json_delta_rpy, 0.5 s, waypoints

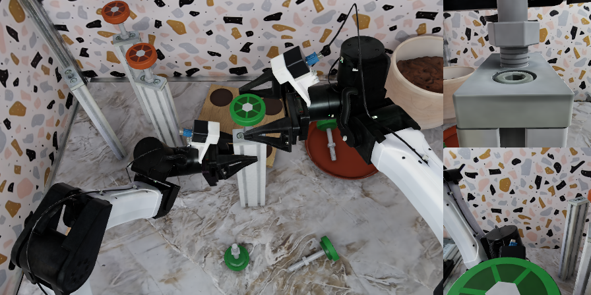R 358 2 372, -12 99 -5, 99 12 -4, 86. L 352 3 250, 8 -98 16, -100 -8 0, 30. Camera 0 -10 853, 51 10 -85, 6 -100 -8

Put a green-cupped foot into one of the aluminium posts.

{"right": {"position": {"x": -7.8, "y": 0.8, "z": 10.5}, "rotation": {"roll": 0.7, "pitch": -2.1, "yaw": 8.2}, "grip": 0.95}, "left": {"position": {"x": 0.0, "y": -0.2, "z": 0.0}, "rotation": {"roll": 0.4, "pitch": 0.4, "yaw": -0.5}, "grip": 0.00}}
